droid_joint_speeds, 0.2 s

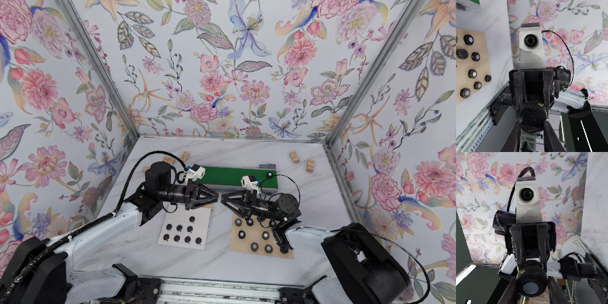R joints 30 90 27 75 -52 103, 241 -10 239, 13 98 14, -5 14 -99, 30. L joints -25 76 43 12 63 -71, 243 31 245, 3 -99 -17, 1 -17 99, 24. Camera -44 -36 809, 65 4 -76, 6 -100 -1

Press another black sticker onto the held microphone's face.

[0.00, 0.00, 0.00, 0.00, 0.00, 0.00, 0.76, -0.07, 0.04, 0.00, 0.09, -0.06, -0.05, 0.79]
